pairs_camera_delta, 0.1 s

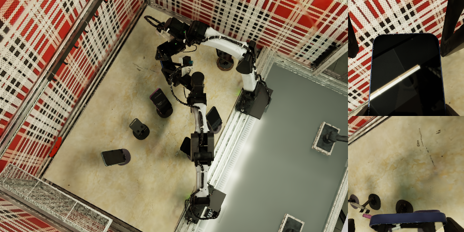R -44 -287 1406, -56 27 78, 63 -47 61, 93. L -24 -229 1445, -76 -60 27, 60 -48 64, 72. Camera 1563, 0 -25 -97

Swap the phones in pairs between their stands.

R: position x=+19 y=-2 z=-15 rotation rx=-0.1 ry=+1.2 rz=-0.3 grip=+1 | L: position x=+0 y=+0 z=-4 rotation rx=+0.4 ry=-0.1 rz=-0.2 grip=-41
